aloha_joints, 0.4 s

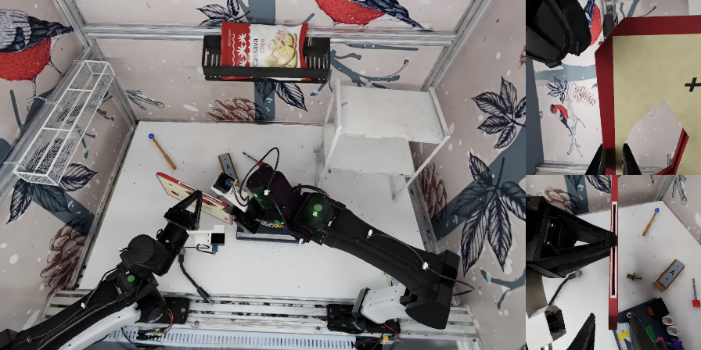R joints 62 83 85 -38 -1 -9, 203 71 307, 35 72 -60, 92 -37 9, 29. L joints -47 27 18 17 -24 101, 230 158 294, 92 -38 11, 15 8 -98, 14. Camera -108 -19 932, 54 2 -84, 4 -100 0
[-0.823, 0.473, 0.319, 0.299, -0.416, 1.763, 0.15, 1.074, 1.441, 1.481, -0.661, -0.021, -0.161, 0.31]

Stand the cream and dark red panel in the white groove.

[-0.824, 0.479, 0.308, 0.310, -0.423, 1.762, 0.00, 1.074, 1.441, 1.481, -0.661, -0.021, -0.161, 0.32]
